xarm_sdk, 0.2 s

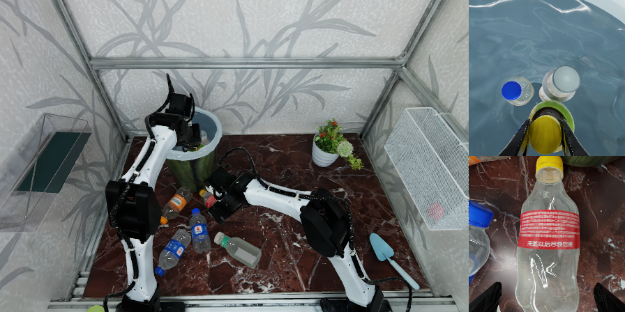R 327 89 55, 23 24 -95, 70 -71 -1, 90. L 523 210 224, 57 -7 -82, 5 -99 12, 31. Camera -109 60 886, 64 -1 -77, -1 -100 0
right.set_servo_cartesian([327.4, 88.6, 55.0, -179.5, -19.0, 44.5])
right.set_gripper_position(840)
left.set_servo_cartesian([522.6, 209.5, 224.4, 171.8, -34.0, 7.4])
left.set_gripper_position(287)

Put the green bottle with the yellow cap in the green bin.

right.set_servo_cartesian([332.8, 91.0, 27.9, -179.9, -18.2, 43.8])
right.set_gripper_position(849)
left.set_servo_cartesian([518.8, 208.9, 212.0, 170.0, -33.6, 8.9])
left.set_gripper_position(254)
